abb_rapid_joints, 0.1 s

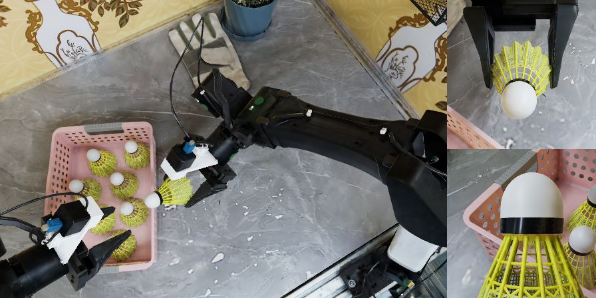R joints 23 111 76 -32 -63 -60, 314 -2 136, -19 88 -44, 98 18 -5, 62. L joints -9 83 62 -39 56 53, 295 115 204, 14 -86 -49, -98 -18 4, 45. Camera 159 -3 745, 28 -16 -95, -49 -87 0
T_ROB_R: MoveAbsJ [23.4,111.4,76.4,-31.9,-63.1,-60.0], vmax, fine, tool0;
T_ROB_R: g_MoveTo 62.3;
T_ROB_L: MoveAbsJ [-8.9,83.3,61.8,-39.5,55.9,53.3], vmax, fine, tool0;
T_ROB_L: g_MoveTo 45.4;

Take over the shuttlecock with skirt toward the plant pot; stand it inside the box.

T_ROB_R: MoveAbsJ [23.4,111.3,75.7,-29.9,-64.3,-59.5], vmax, fine, tool0;
T_ROB_R: g_MoveTo 57.1;
T_ROB_L: MoveAbsJ [-8.4,82.3,61.9,-38.4,56.7,53.2], vmax, fine, tool0;
T_ROB_L: g_MoveTo 46.2;
